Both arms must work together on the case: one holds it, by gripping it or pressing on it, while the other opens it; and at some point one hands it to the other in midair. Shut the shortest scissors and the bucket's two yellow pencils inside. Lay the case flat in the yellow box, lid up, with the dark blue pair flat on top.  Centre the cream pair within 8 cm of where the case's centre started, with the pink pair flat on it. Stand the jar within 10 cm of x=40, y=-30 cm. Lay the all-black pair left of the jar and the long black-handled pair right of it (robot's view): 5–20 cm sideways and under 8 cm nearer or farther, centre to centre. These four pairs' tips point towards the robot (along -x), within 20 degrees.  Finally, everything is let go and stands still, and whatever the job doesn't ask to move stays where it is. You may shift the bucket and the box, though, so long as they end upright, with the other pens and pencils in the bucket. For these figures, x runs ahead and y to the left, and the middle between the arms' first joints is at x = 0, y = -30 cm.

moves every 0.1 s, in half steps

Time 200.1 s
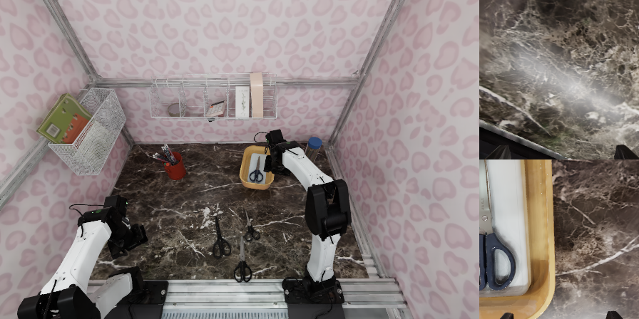C550 R543688393507593537598501478056 L406701313501600499587500550067

L500500500500634500500
L500500500500654500500
L500500500500664500500
L502500501500668500500
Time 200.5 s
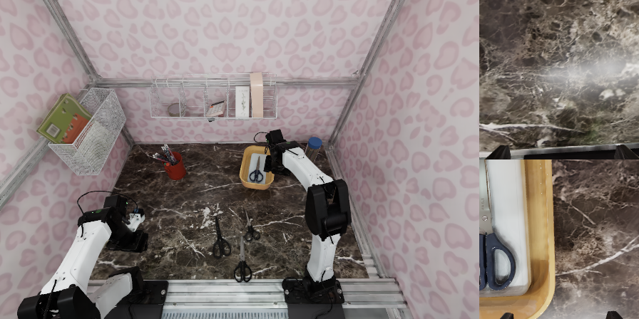C550 R543688393507593537598501478056 L405701314500600499598500483067

L502500501500672500500
L502500501501672498500
L502500501501672498500
L502500501501672498500
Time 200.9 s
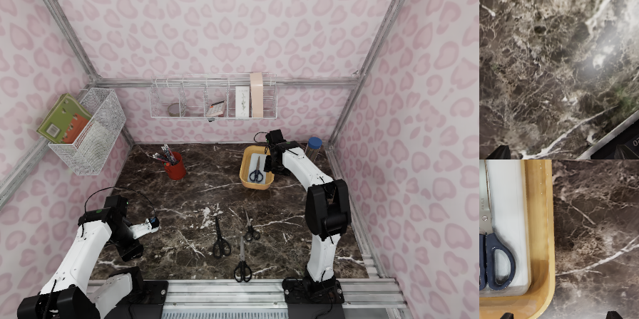C550 R543688393507593537598501478056 L405701314499600499563500423067

L502500501501672498500
L502500501501674498500
L528500507501638498500
L556502516501600498500
